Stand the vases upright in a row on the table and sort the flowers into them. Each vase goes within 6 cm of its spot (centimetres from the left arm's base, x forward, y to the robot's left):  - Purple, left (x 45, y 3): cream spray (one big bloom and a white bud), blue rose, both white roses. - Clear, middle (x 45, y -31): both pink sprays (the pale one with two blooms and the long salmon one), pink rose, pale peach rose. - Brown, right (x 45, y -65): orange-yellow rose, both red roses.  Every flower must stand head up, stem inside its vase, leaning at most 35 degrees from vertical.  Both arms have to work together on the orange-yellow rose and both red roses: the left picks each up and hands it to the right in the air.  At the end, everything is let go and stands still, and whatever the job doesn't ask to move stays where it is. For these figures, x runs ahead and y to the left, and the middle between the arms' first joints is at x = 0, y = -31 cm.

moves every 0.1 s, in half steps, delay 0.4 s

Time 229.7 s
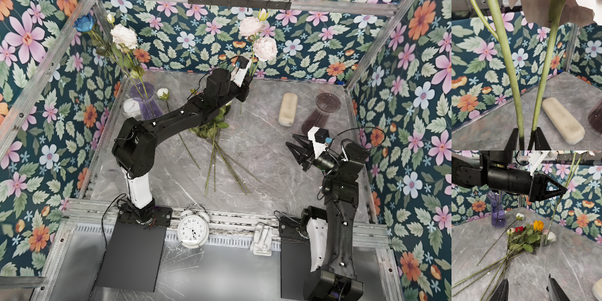C562 R556669349426510566567501575035 L526666413564519575576504435015

L509558507
L506556506498500500490
L507554508
L507554508
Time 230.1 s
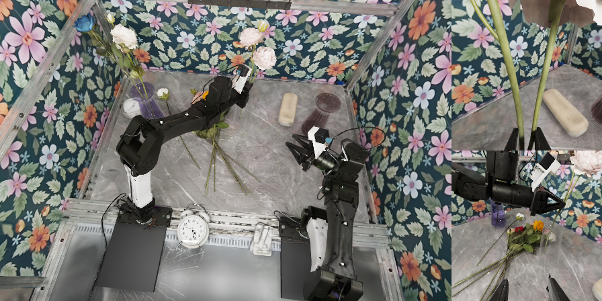C562 R556669349426510566567501575035 L526674413564520575575504435015

L507552508
L504556506
L504556506
L504550506
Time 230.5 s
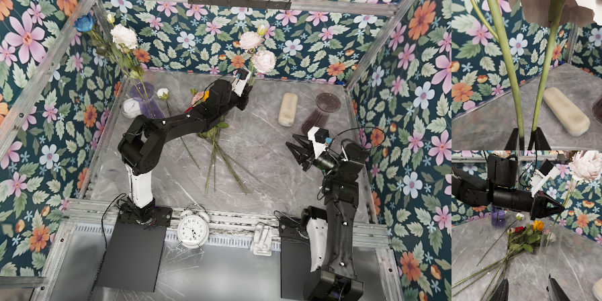C562 R556669349426510566567501575035 L526677413564519575575504435015

L504546506
L504542506
L504540506
L504540506
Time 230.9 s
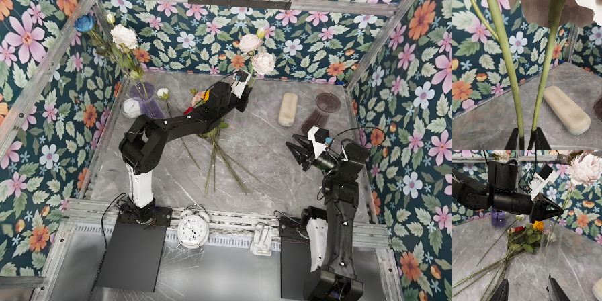C562 R556669349426510566567501575035 L526680413564520575575504435015

L504540506
L504538506
L502524504
L500508502
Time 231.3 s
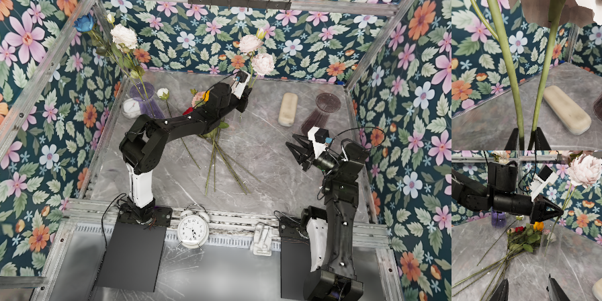C562 R556669349426510566567501575035 L526680413564519575575504435015

L500508500
L500508500
L500508500
L500508500
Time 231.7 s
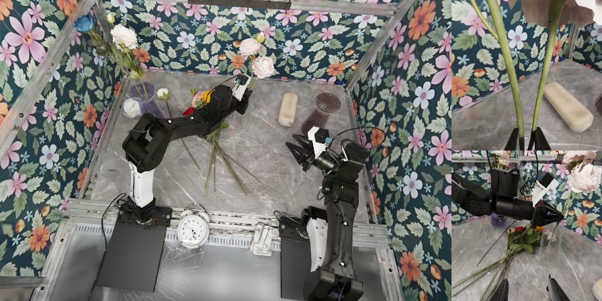C562 R556669349426510566567501575035 L527684414564520575575504435015

L498508500
L500508500
L500508500
L498508500
L500508500
L498508500
L500508500
L498506500
L500506500
L498506500
L498506500
L500506500
L500506500
L500506500
L500506500
L500506500498500502528
L500506500498500502528
L500506500498500502522
L504506496
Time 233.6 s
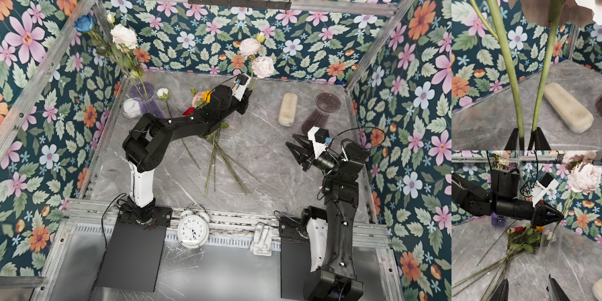C562 R556669349426510566567501575035 L527684414564520575576504435018

L504506496
L504506496
L493504486
L482502475
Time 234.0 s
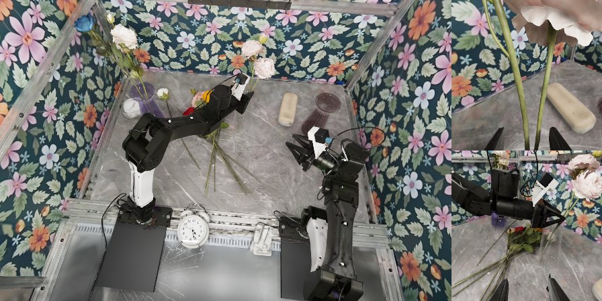C562 R556669349426510566567501575035 L526684414563520575576504435042

L459500457494496502486
L438498440488494505486
L442494448488492505492
L433486457482484505500
L425480463476476504500
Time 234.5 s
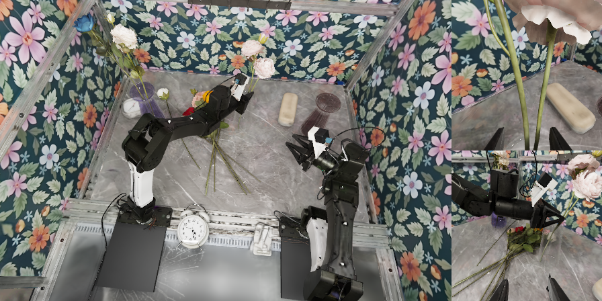C562 R556669349426510566567501575035 L524684412563520575576503435036

L436478471480478501500
L430480473478474502500
L426472477476470498500
L418464480474464498500
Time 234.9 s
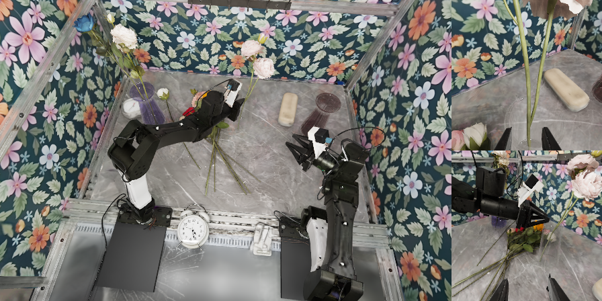C562 R556669349426510566567501575035 L515686404558531575579500439028

L416456482474462496500
L419456494476460496500
L422458502475458494500
L426462505475458494500
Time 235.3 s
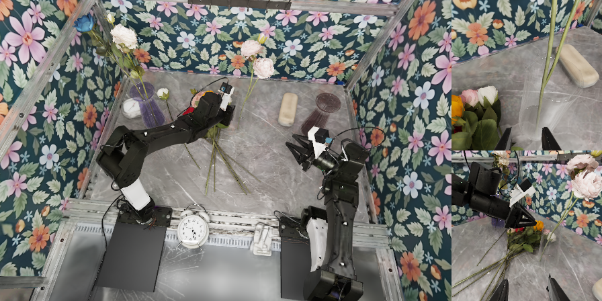C562 R556669349426510566567501575035 L506692399547549573586496448028

L428466505476458496500
L432474509476458496500
L435488511474458498500
L437506513470458500500
